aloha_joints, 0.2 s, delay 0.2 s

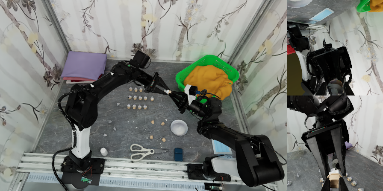R joints 14 73 21 59 -47 4, 294 -105 239, 49 87 8, 87 -49 1, 13. L joints -32 112 99 -38 66 -110, 309 -75 243, -29 -89 -36, 85 -41 33, 19. Camera -155 18 877, 56 1 -83, 5 -100 2
[-0.565, 1.956, 1.727, -0.671, 1.151, -1.921, 0.20, 0.244, 1.273, 0.373, 1.021, -0.812, 0.073, 0.14]

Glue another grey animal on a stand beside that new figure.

[-0.577, 1.958, 1.725, -0.648, 1.152, -1.933, 0.15, 0.246, 1.275, 0.379, 1.024, -0.814, 0.072, 0.08]
